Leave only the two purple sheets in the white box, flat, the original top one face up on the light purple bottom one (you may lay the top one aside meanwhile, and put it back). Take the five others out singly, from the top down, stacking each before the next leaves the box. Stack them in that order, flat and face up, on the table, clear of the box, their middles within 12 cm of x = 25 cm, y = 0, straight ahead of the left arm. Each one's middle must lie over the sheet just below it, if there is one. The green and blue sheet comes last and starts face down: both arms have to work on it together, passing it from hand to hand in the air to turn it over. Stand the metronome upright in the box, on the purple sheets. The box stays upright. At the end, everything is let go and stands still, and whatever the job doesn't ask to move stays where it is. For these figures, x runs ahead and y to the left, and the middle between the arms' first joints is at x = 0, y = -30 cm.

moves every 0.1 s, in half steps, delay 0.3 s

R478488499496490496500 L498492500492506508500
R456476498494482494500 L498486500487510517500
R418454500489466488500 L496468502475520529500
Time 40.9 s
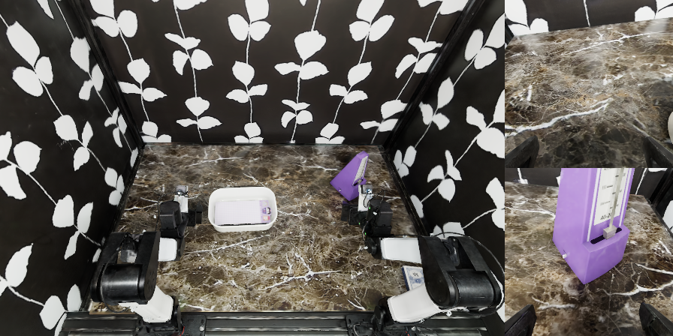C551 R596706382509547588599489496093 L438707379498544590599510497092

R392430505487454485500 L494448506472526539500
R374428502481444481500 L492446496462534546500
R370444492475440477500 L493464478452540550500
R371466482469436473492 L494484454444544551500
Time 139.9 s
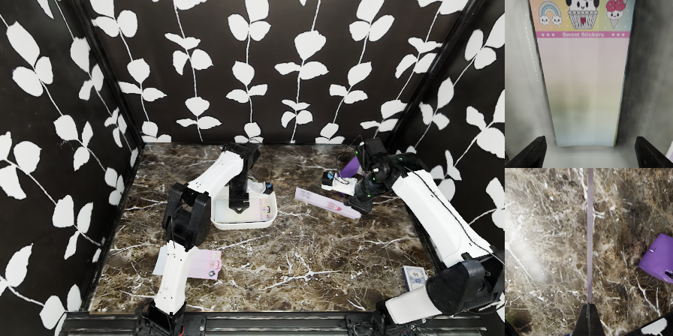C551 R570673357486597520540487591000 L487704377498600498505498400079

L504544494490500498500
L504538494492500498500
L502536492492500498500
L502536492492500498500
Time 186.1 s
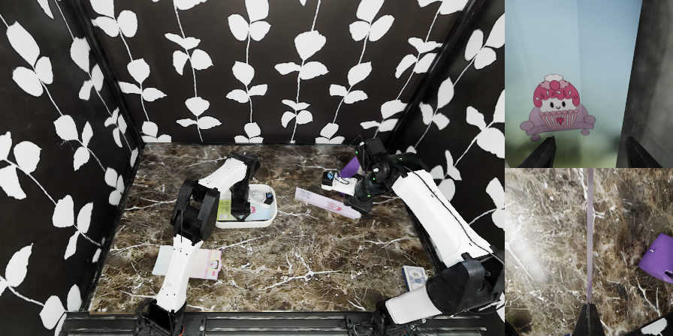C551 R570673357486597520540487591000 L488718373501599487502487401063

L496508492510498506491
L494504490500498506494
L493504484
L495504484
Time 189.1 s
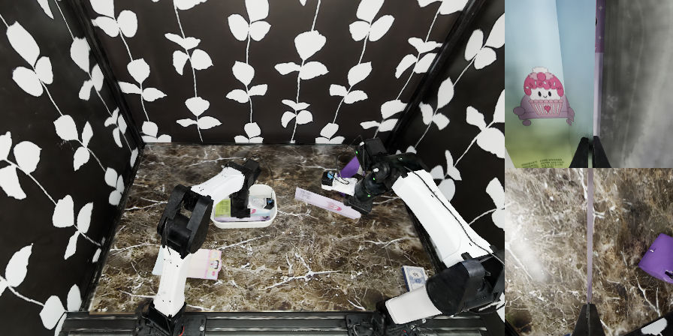C551 R570673357486597520540487591000 L488716370500600500503500400005

L495406514526500503497
L495414512524500501498
L497424512522500499498
L497438512518498499498
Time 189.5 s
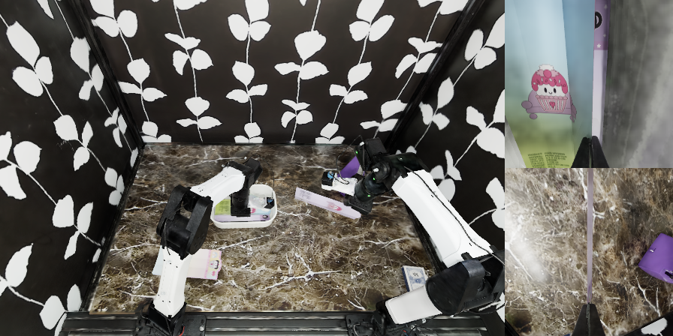C551 R570673357486597520540487591000 L488713370498600503503503400003

L497448512514498499498
L496448510514498499498
L499448512514498499498
L500452510514498497498
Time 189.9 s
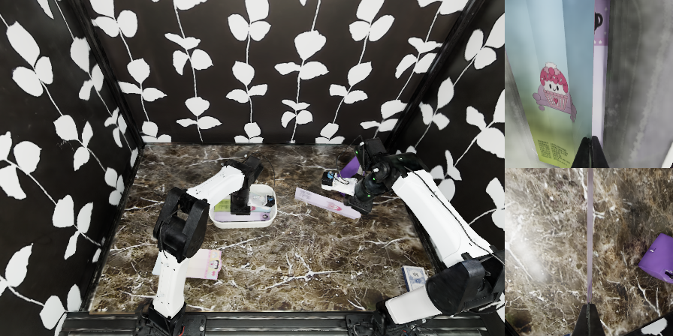C551 R570673357486597520540487591000 L487710371497600506502506400003

L500464508512498497498
L500482504506500498498
hold
L502508500
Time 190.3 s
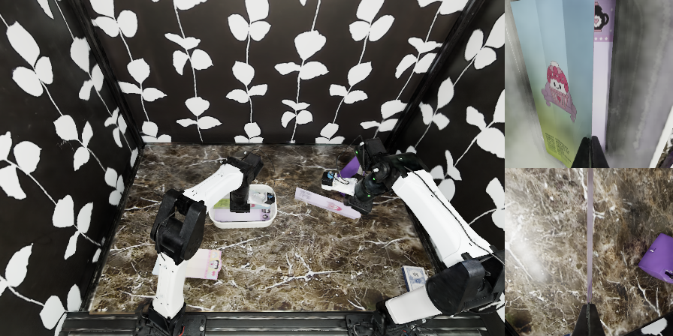C551 R570673357486597520540487591000 L487704372498599512502512401003

L500508500
L500508500
L502508500
L500508500
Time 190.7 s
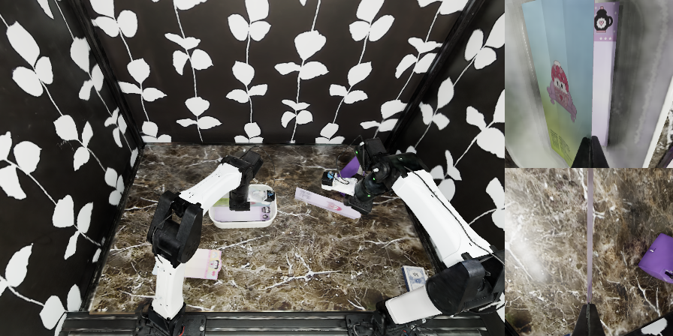C551 R570673357486597520540487591000 L487702372498599513503513401003

L502508500
L500508500
L500508500
L502508500
L502508500
L500506500
L500506500
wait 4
L500474500
L500450500502500500499
L500406502504500498499
L496376498
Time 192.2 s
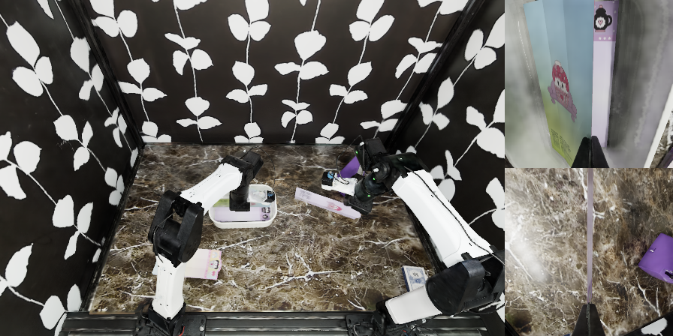C551 R570673357486597520540487591000 L487703372498599513503513401003

L473378475502498498499
L452396454
R476502507502496500500 L416440416492498502499
R453504516504492500500 L391452401496496500499
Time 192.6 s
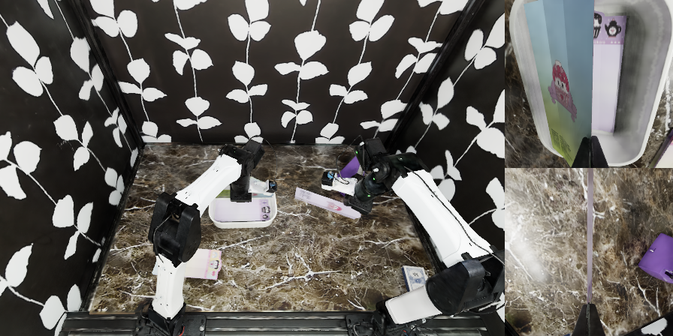C551 R570673357486597520540487591000 L489687376501598519503519402003

R411506532508484500500 L375462391
R382508549510480502500 L377464397504498496499
R363506562514478501500 L386470403506500494499
R359506566516478503500 L390480405504500494499
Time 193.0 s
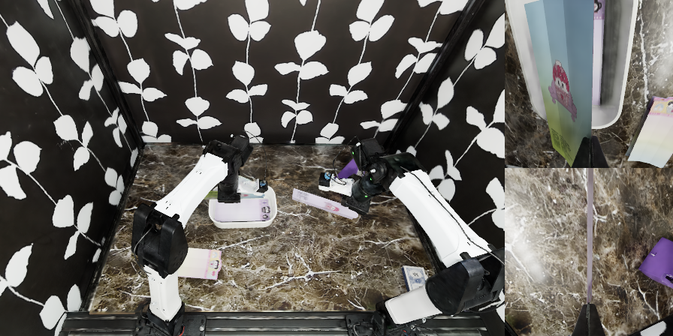C551 R564673358485597519535487593000 L475681363499599514505514401003

R357506566516478503500 L394482405504502494499
R357506566516478503500 L394484403502502494499
R357506566516478501500 L399488400500504494499
R357508564516478501500 L403490400498506496499
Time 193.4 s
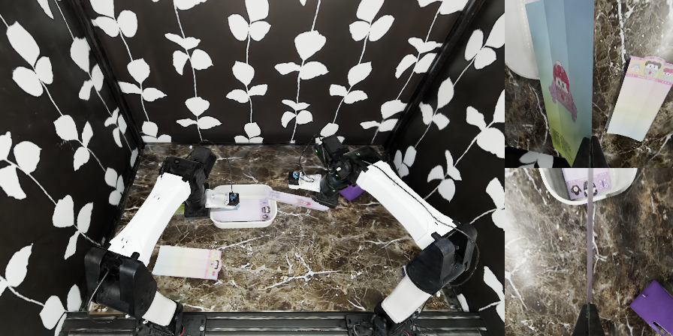C551 R541675366481596521520483597000 L455677348501599516510516402003

R364510558514478501500 L430494415498510496499
R374512550512478499500 L453498432498512496499
R407512534508482498500 L482502455498514496499
R435514521504484494500 L499502472498512496499
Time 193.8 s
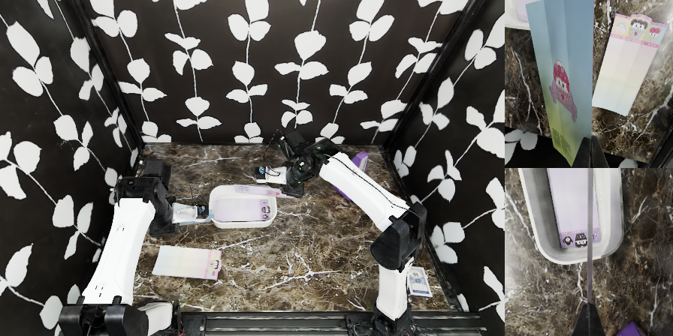C551 R516676376475593526507475597000 L437674335501598518515518403002

R474516505500490492500 L507502482498510496499
R494514498498494492500 L507502484498506496499
R508516492496498492500 L505502484
R504512496498498494500 L505502484
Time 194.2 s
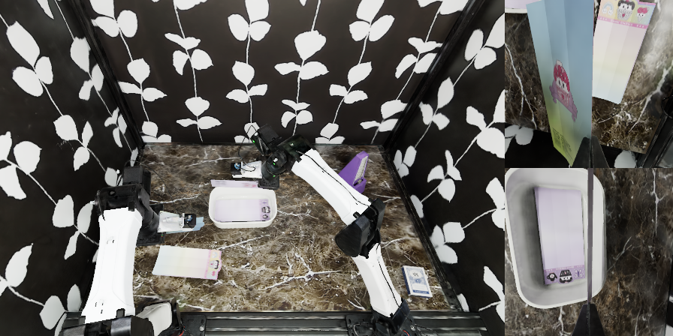C551 R501676382470591528500470595000 L434674332503598517510517402002

R502512498 L503500486
R500510500 L504500490
R500510500 L502500494
R498508500
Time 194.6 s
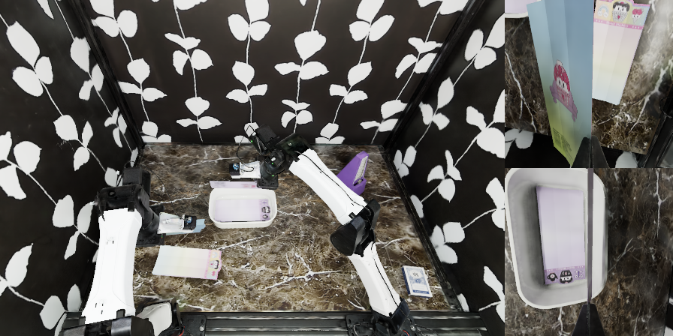C551 R502677381472592527498472596000 L434675330504599516509516402002

R498506500
R498506500
R498506500
R498506500
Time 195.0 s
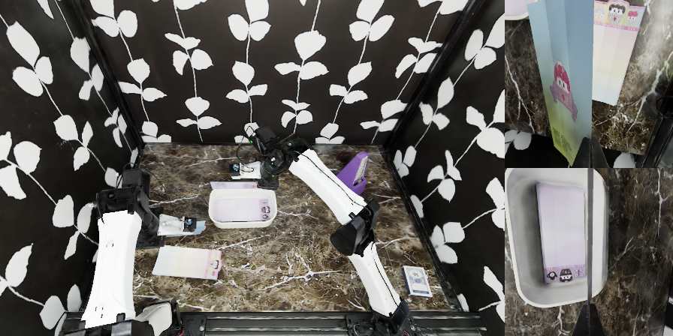C551 R502677381473592527498472596000 L435675330505599516509516402002

hold
hold
hold
R500524504502500498500
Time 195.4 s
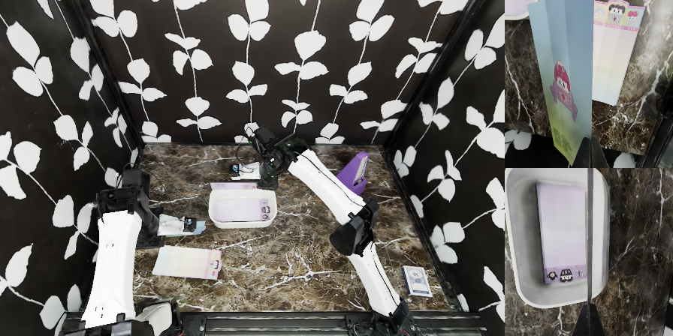C551 R502678381473593526497472596000 L435675330505599516509516402002

R498546506
R498562510508498498500
R491540518518498505500
R483498525525498513500
R479486529527498517500
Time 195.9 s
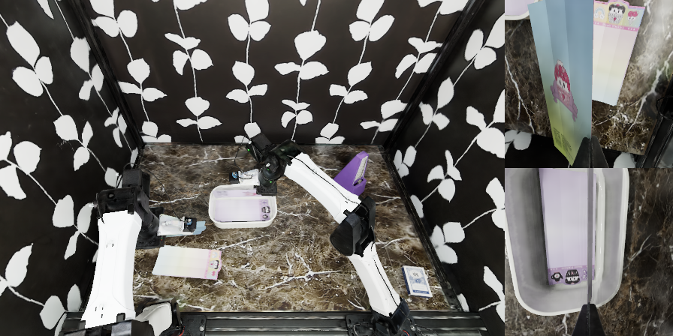C551 R504693379481596519495479598000 L435675330505599516509516402002

R481494527525500515500
R488502509523500513500
R488500495521500513500
R487494487521500513500
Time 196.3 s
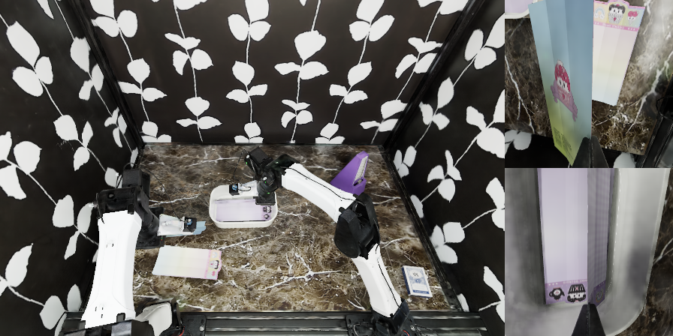C551 R503703380480595523494475597000 L435675330505599516509516402002

R485484487521502515500
R484488491519502515500
R486494493515504513500
R488502497511504512500
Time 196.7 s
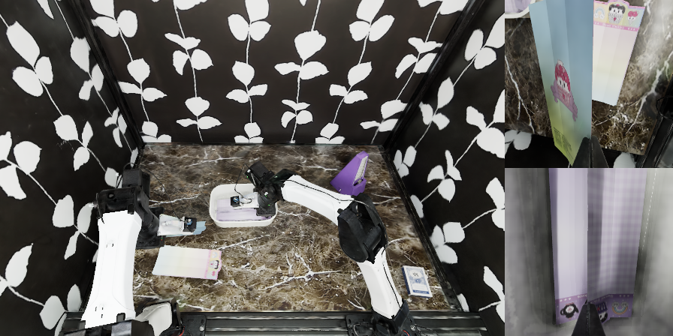C551 R504712375481595526492472596000 L435675330505599516509516402002

R492512496506504510500
R492508498488504507540
R494504500470504505540
R494500500456504504540
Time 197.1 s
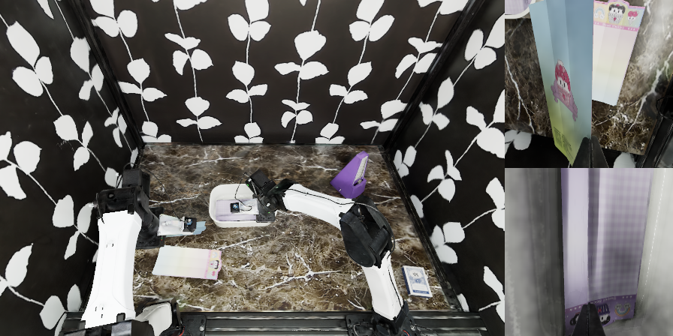C551 R503714373478592532493466594000 L435675330505599516509516402002

R502492498450504502516
R512484491452504500509
R515478483456504498500
R515458485462502498500
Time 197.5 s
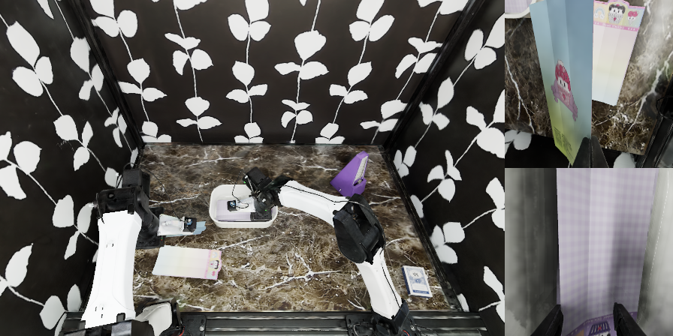C551 R500715375476595520493478597053 L435675330505599516509516402002

R514438493468500497500
R516414493480500505500
R523402483490500508500
R529430471490500504500
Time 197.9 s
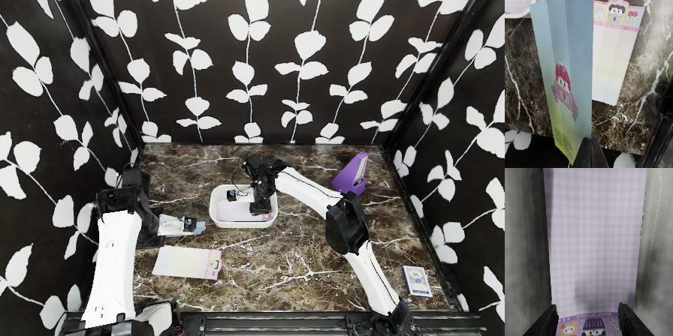C551 R499710378476597506494492600054 L435675330505599516509516402002

R517440477496500504500
R509444486498500508500
R508450492500500508500
R506452492500500508500
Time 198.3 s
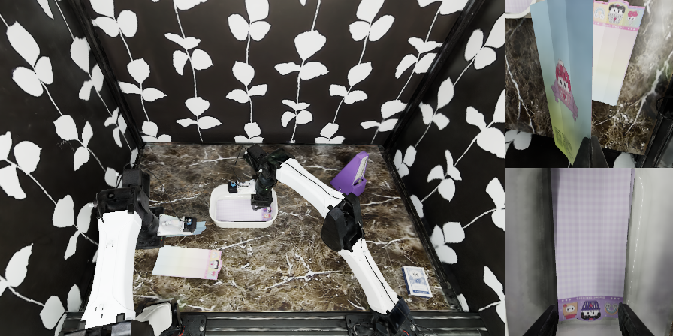C551 R501704377476597502495496600054 L435675330505599516509516402002

R506452494502500508500
R506456496502500508500
R504472498
R504492502
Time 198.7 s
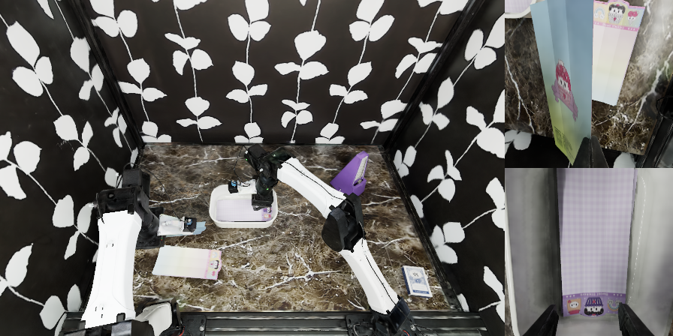C551 R501701376475597502495497600054 L435675330505599516509516402002

R502510500
R500516500
R500514500
R500514500
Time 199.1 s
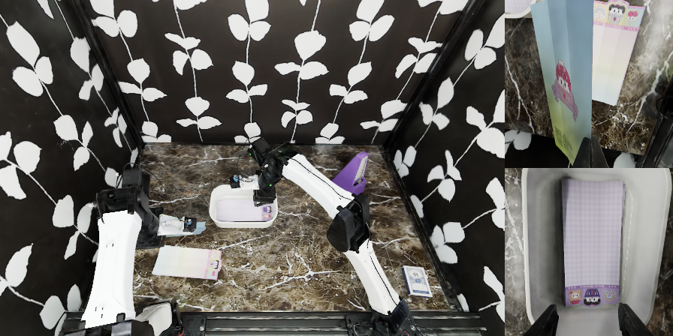C551 R501695376471596504495495600054 L435675330505599516509516402002

R498512500
R498512500
R498508502
R498508502
R498506502
R498506502
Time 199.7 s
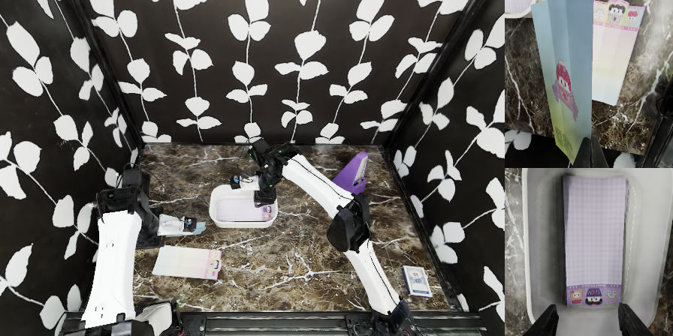C551 R502696376472596503495496600054 L435675330505599516509516402002

R498506502
R498506502
R498506502
R498504502
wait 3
R498496502
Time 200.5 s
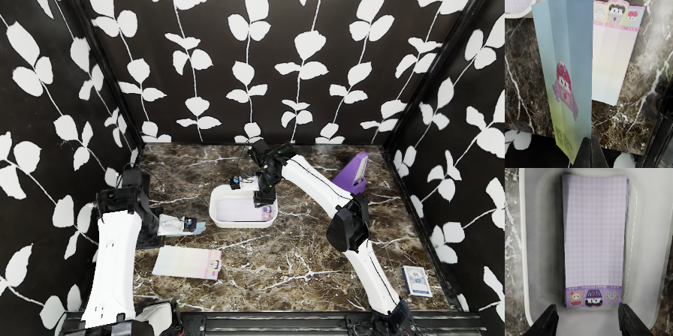C551 R502698376472596502495496600054 L435675330505599516509516402002

R508472502504502502500 L515500511506508500499
R516448501506502504500 L531500523512518497499
R526416503507510514500 L556502540524532495499
R536384504505518524500 L577500555532544493499
R532372509500536540500 L593496560538550488499
R521374511492552552500 L601490564539554486499
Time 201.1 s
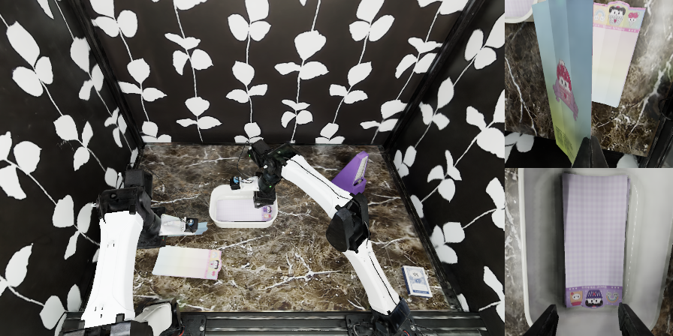C551 R502697376472596502495496600054 L437676331506598518503518402002

R506396510485564561500 L607486557541556484499
R495412512479570567500 L612480551541556482499
R492416508473570571500 L616476541543556480499
R492408510473570577500 L622472535543556478499
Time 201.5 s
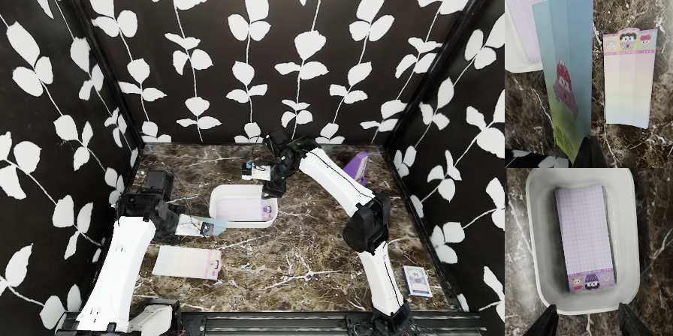C551 R508683378457590507517501599054 L451677338516594530479533408002

R500396504472566581500 L623468523541556476499
R508390496470564583500 L627464514541558476499
R515386481466556586500 L626460504541558474499
R521390469462550588500 L628458494541558472499
